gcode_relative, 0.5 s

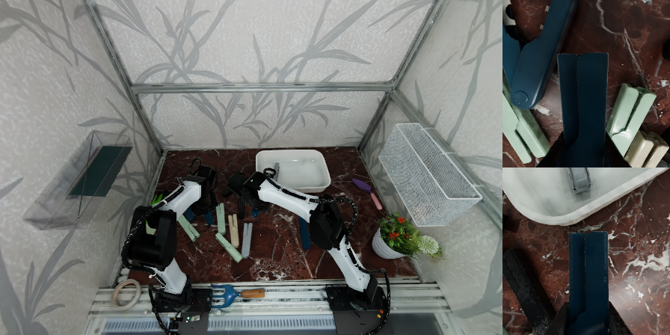R 342 20 92, 37 -19 -91, -49 -87 -1, 30. L 321 256 69, 15 7 -99, 42 -91 0, 30. Camera -121 61 882, 64 0 -77, -1 -100 -1

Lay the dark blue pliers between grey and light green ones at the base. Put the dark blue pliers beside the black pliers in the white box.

T1 G91 G1 X5.8 Y-31.2 Z46.1 A-0.1 B-0.2 C3.0 S26.9
T2 G91 G1 X-12.4 Y-55.1 Z13.0 A0.3 B0.4 C-4.1 S27.2
